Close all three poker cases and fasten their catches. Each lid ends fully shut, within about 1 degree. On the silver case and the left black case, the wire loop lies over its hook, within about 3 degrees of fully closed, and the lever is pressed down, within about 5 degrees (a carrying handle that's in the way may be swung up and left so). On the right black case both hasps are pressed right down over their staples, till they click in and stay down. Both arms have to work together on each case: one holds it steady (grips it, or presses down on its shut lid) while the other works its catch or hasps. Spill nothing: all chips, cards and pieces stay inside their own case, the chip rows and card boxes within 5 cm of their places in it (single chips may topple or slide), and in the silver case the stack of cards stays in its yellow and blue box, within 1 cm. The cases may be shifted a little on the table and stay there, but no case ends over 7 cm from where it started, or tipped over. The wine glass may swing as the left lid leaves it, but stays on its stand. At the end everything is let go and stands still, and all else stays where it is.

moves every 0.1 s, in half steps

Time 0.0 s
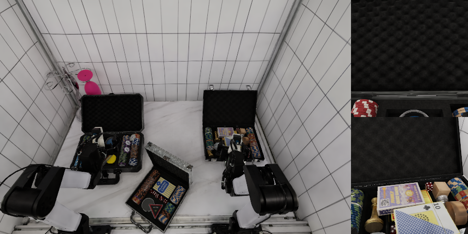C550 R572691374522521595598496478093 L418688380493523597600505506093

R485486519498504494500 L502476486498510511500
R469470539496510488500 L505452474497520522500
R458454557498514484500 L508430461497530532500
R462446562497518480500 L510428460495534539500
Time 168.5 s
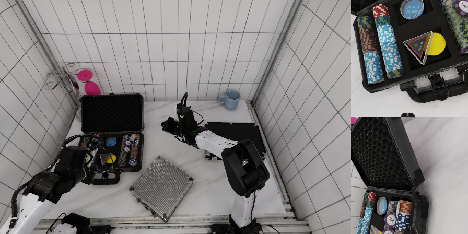C550 R487679392431546556564575518000 L414675335486577562592533479000

R480498576540484523500 L470480497500482480500
R476480584546482528500 L468484494499480478500
R477470575544484525500 L472484493500484480500
R477478575547484525500 L468484491500480477500
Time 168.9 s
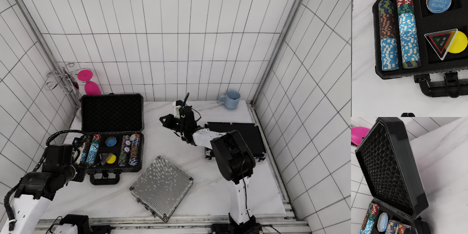C550 R484681404424531557554578531000 L406672333482579559596527494000

R473482573548484526500 L468486487501478474500
R478482560543486523500 L476486491501484479500
R474494555539488521500 L476486488501482479500
R470494550537488522500 L475488484500482477500
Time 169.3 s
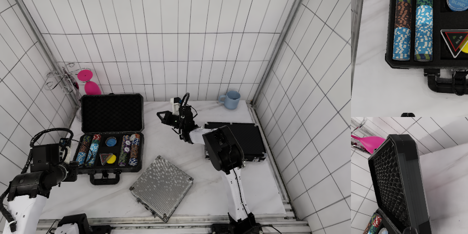C550 R479682413418514556544577546000 L399671330479581555598519510000

R473490543533490520500 L479490489501484479500
R487498522522492513500 L480492487501484479500
R500498503512496506500 L486494488501488479500
R504490502511498504500 L482492486503486480500
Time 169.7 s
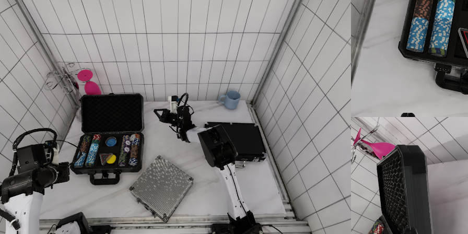C550 R476682417416504554538576553000 L393670326477583551596511526000

R505494504510498503500 L494492495504494485500
R507496502510498503500 L500494497503498488500
R507498502510500503500 L502494499503500488500
R507504502507500502500 L496494498504496489500
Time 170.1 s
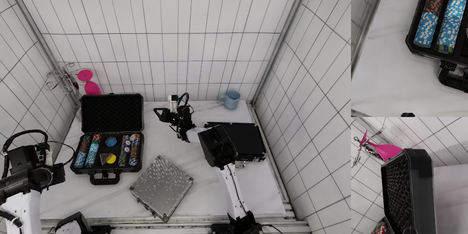C550 R476679417415501553536575556000 L390669323477585548594507533000

R506510505 L494494499504498489500
R505516504 L496494501504498489500
R501512502 L496492501504498489500
R500504500 L497492502506500491500
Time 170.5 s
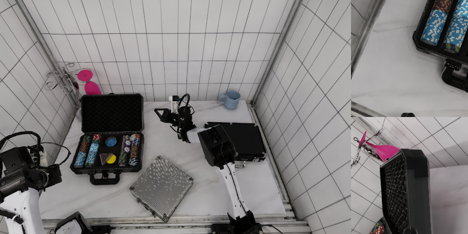C550 R477681418415501553536574556000 L388669321477586546592504539000

L502492506507504492500
L506494511506506495500
L508494514506510495500
L508494514506508495500
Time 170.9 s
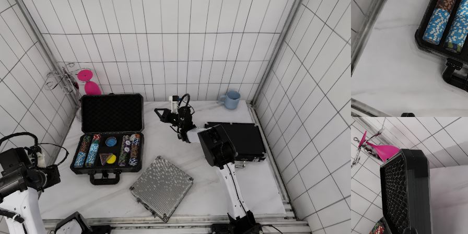C550 R477681418415500553536574556000 L388669320477586545591503541000

L508494514508508497500
L507492512508508497500
L504492512506508498500
L503494510504506499500
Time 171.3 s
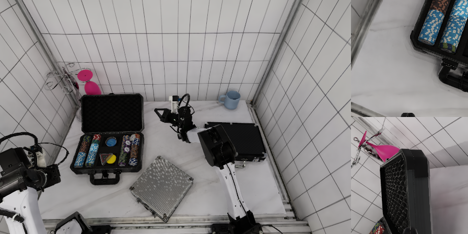C550 R477681418415500553536574556000 L389669321480586547592500539000

L500496507
L499498506
L498498504
hold
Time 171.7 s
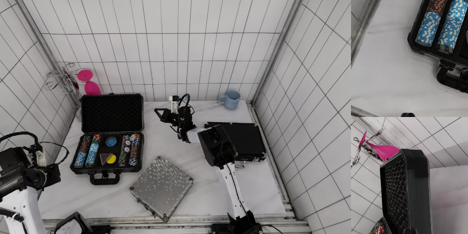C550 R477681418415500553536574556000 L389668321481585548593500537000

hold
hold
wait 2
R488500507499500498540
R477502513499500498540
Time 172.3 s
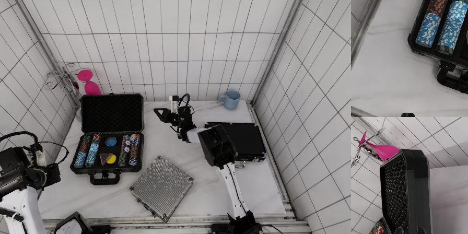C550 R477681418415501553536574556013 L389668322481585549593500537000

R469502521499500498540
R461512522499500498540
R457524520495500496540
R456528518493502498528
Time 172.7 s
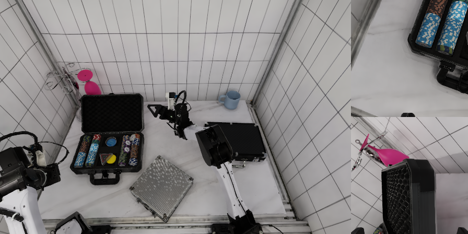C550 R472679422415499553535573559084 L389668322480585549593500537000

R457526520493502498511
R460522523493502498500
R460520523493502498500
R460522523493504498500
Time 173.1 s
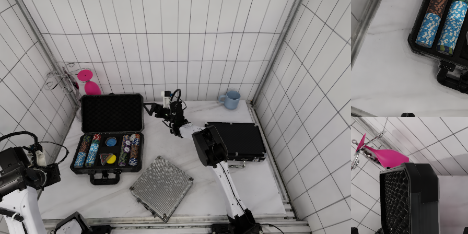C550 R467679425415498552535573559091 L389668322480585549593500537000

R457522525493504498500
R451524528493502498500
R447526530492502496500
R449528529492502496500
